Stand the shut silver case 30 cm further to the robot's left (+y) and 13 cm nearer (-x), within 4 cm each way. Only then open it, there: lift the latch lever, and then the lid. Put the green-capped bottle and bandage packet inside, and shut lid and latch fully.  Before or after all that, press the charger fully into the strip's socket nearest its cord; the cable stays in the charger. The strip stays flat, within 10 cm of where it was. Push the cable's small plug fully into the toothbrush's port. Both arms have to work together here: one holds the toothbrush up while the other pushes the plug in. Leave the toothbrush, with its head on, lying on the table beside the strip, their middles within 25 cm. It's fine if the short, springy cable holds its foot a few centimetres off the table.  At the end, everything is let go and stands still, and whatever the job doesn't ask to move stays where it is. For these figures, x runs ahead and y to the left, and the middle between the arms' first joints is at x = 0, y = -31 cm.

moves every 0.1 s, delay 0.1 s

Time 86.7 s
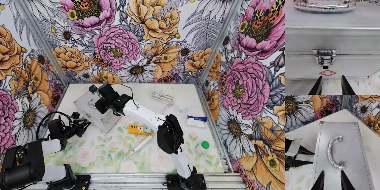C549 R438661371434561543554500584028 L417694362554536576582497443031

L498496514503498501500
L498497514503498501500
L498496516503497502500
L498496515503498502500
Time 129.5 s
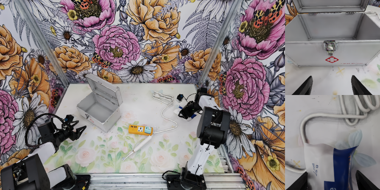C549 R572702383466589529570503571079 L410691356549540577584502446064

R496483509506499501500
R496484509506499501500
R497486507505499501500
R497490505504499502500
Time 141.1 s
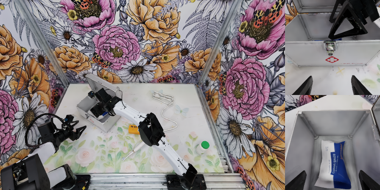C549 R429689384441572537555502584089 L410691356549540577584502446064

R549450470498504494500
R547458472499505495500
R535467481500505497500
R534469482501506497500
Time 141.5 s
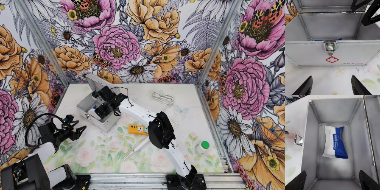C549 R442680374447578533556502583089 L410691356549540577584502446064

R536469480501507498500
R544468475500508497500
R535464482502507499500
R535463484503508500494
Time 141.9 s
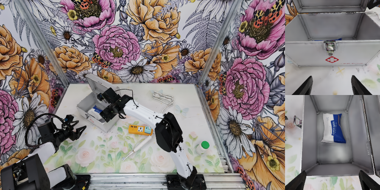C549 R452679368453582533559502580089 L410691356549540577584502446064

R539469483502510500494
R546474478500511498488
R536473484501509500488
R537472485502511501491
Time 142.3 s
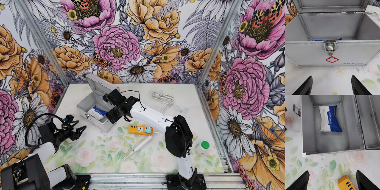C549 R462675362457583534564502577077 L410691356549540577584502446064

R542477484502513500500
R549480481501515499500
R538477488503512500500
R540478490503514501500
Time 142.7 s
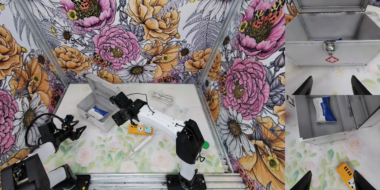C549 R472674357461584537571502570071 L410691356549540577584502446064

R544482489503516501500
R552487486502518500500
R540483490503515501500
R541482492503516501500
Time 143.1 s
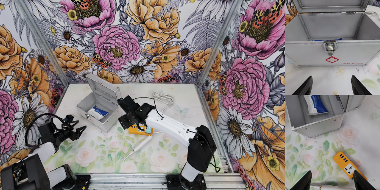C549 R482673352466585540579502562071 L410691356549540577584502446064

R544486491502517500500
R554490487501519499500
R544488490502516500500
R544487489503516500500
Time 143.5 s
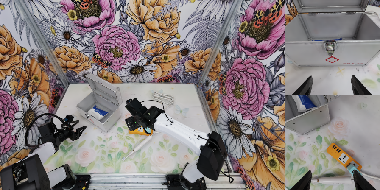C549 R493673349472585544586503551071 L410691356549540577584502446064

R546490489502517499500
R554493486502519499500
R545491489502516499500
R545492488502516499500
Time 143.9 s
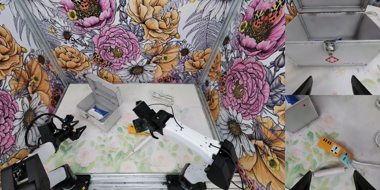C549 R504673346477585547592503539071 L410691356549540577584502446064

R547493488502517499500
R555497485501519498500
R545494487502516498500
R544494487502516498500
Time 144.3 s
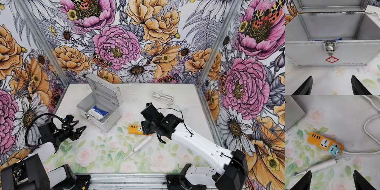C549 R515673342484586549597504525071 L410691356549540577584502446064

R547497486501517497500
R555500483500519497500
R546497486501515497500
R545498485501515497500
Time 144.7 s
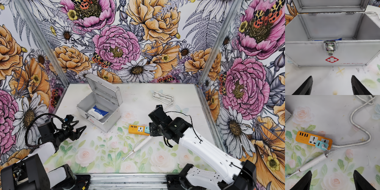C549 R526674339491586550599504511071 L410691356549540577584502446064

R547500484501516497500
R554502481500518497500
R544499484501514497500
R543499484501514496500
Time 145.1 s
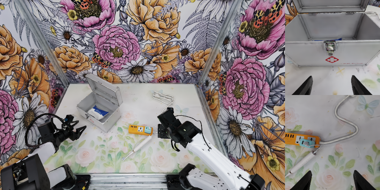C549 R536675336497587550600504499071 L410691356549540577584502446064

R545502483500514496500
R552505480500517496500
R542502482500513496500
R538502481500511496500
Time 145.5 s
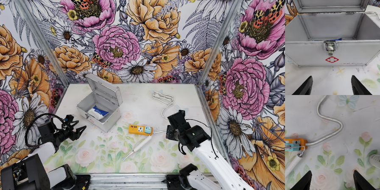C549 R548676333505587550598504482071 L410691356549540577584502446064

R540504480499511496500
R547506478498513497500
R534505480498508497500
R531503480498506498500
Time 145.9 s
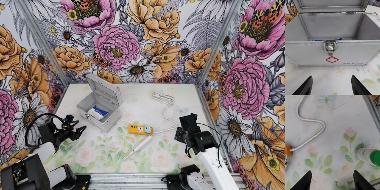C549 R563678329516587547593503463071 L410691356549540577584502446064

R531505480498506498500
R539507479498510498500
R526505482498505498500
R519502486500502498500
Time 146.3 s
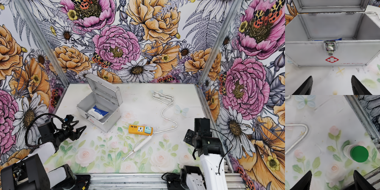C549 R575680324523587543586502449071 L410691356549540577584502446064

R515501490500500498500
R517501489501502498500
R515499491501501497500
R511499493501500497500
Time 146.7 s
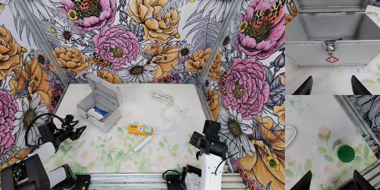C549 R582681321525588540583501444071 L410691356549540577584502446064

R508498494501500497500
R507499494
R507499494501500498500
R507499494501501498500
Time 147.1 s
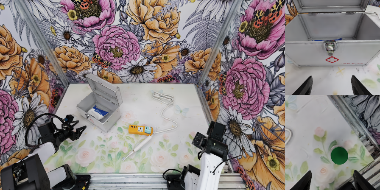C549 R585682320527588539581501442071 L410691356549540577584502446064

R507499495501501498500
R504499496
R501498496
R499498497
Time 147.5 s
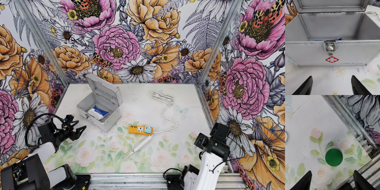C549 R588682319528588539580501440071 L410691356549540577584502446064

R499497497
R499497497
R499497496
R499497496
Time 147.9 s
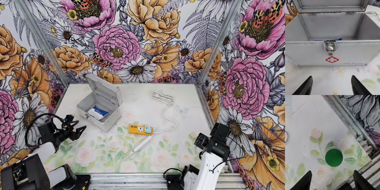C549 R588682319528588539580501440071 L410691356549540577584502446064

R499499497
R498501497
R499501497
R499501497
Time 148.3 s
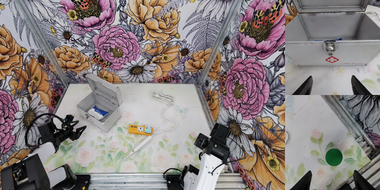C549 R588681319529587540581500441071 L410691356549540577584502446064

hold
hold
hold
hold
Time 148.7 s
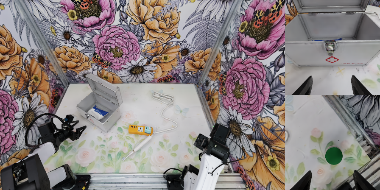C549 R587682318529587540581500441071 L410691356549540577584502446064

hold
R504511505
R508522509
R510528513
R513525516
R513517518503500498500
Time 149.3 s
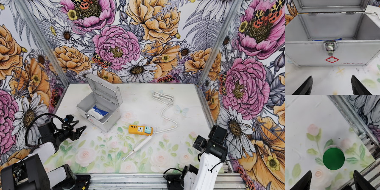C549 R588690318527589536580500441071 L410691356549540577584502446064

R513511518504500497500
R510504515505500497500
R508499511504500497500
R505496508504500498500
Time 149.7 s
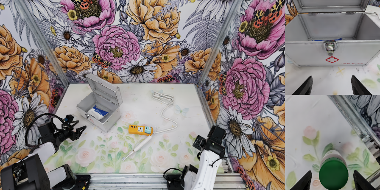C549 R590695321528589537580500440071 L410691356549540577584502446064

R504497507503500498500
R503497505502500499494
R503498505502500499494
R502499503501500499488
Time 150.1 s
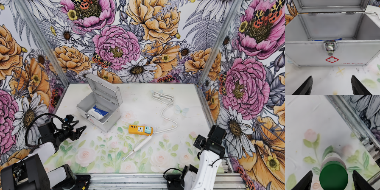C549 R591694322529588538580500440067 L410691356549540577584502446064

R501499502501500500488
R500499501500500500488
R500500500500500500488
R500500501500500500488
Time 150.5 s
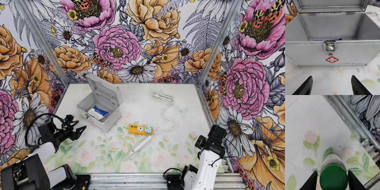C549 R591694323529587539580500440049 L410691356549540577584502446064

R500499500500500500488
R500500500500500500489
R500500500500500500490
R500500500500500500494
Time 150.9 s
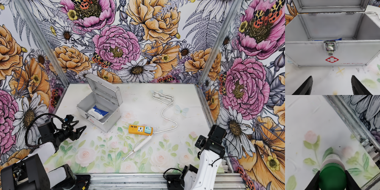C549 R591694323529587539580500440041 L410691356549540577584502446064

R500500500500500500494
R500500500500500500494
R500500500500500500504
R499486500
R497473500
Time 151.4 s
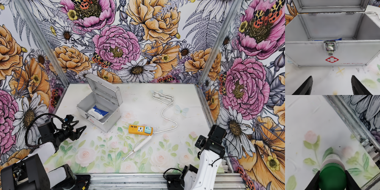C549 R591694323529587539580500440041 L410691356549540577584502446064

R496460500
R496453501
R495455499
R494458495
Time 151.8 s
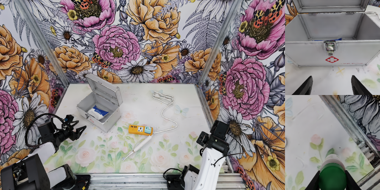C549 R591683324529586541581500441041 L410691356549540577584502446064

R495473494
R497486494
R497496494
R498497496
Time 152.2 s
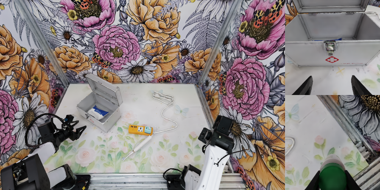C549 R590675324528587540581501441041 L410691356549540577584502446064

R500495498
R501494499
R501494500
R501495501
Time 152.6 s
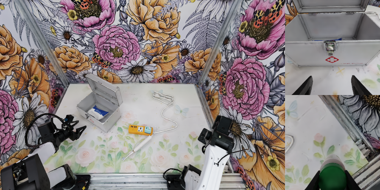C549 R589675323528588539581500441041 L410691356549540577584502446064

R501497501
hold
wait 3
R488491504501496500500
R476483507501491500500
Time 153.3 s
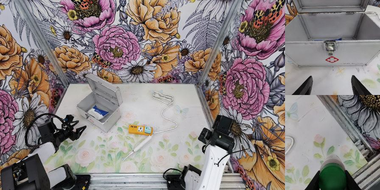C549 R589674323529587539580500441041 L410691356549540577584502446064

R466477510501488500500
R477485505500493500500
R478487502499495501500
R476488501497495501500
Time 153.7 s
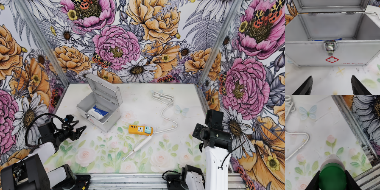C549 R579667328523586546588501453041 L410691356549540577584502446064

R468481505498491500500
R479487504499495500500
R481489502498497499500
R478489503498496499500
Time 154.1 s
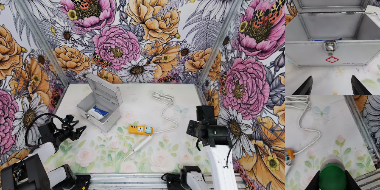C549 R570660330517585549593502464041 L410691356549540577584502446064

R469483507498491499500
R481488505499495499500
R481491504499496499500
R476493505499494498500
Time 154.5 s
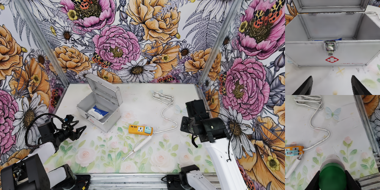C549 R560655333512586550596502474041 L410691356549540577584502446064

R466488508499489498500
R478491507500494499500
R479494507500495499500
R475497507500492498500
